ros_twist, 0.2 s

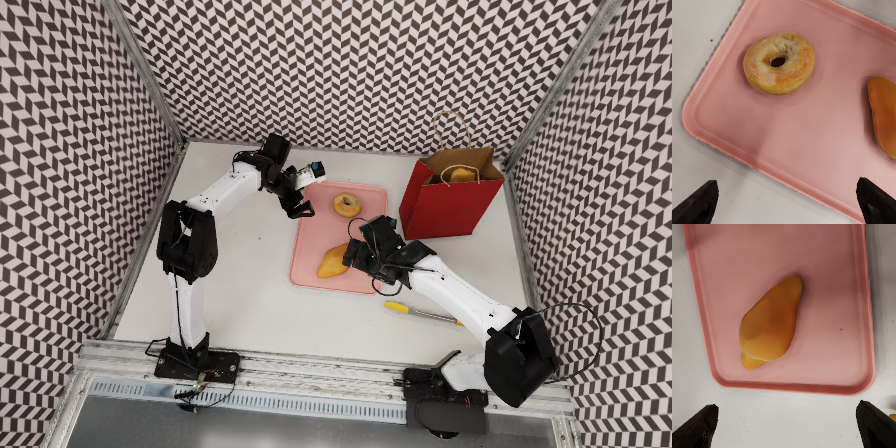R 260 -86 130, 35 32 -88, -16 -90 -40, 93. L 447 85 119, 21 -49 -85, -91 -42 1, 92. Camera -130 -41 975, 51 3 -86, 8 -100 1

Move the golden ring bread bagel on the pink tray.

right_twist: {linear: {x: 0.000, y: 0.000, z: 0.000}, angular: {x: 0.00, y: 0.00, z: 0.00}}
right_gripper: {position: 0.093}
left_twist: {linear: {x: -0.003, y: 0.002, z: -0.002}, angular: {x: 0.00, y: 0.00, z: 0.00}}
left_gripper: {position: 0.094}
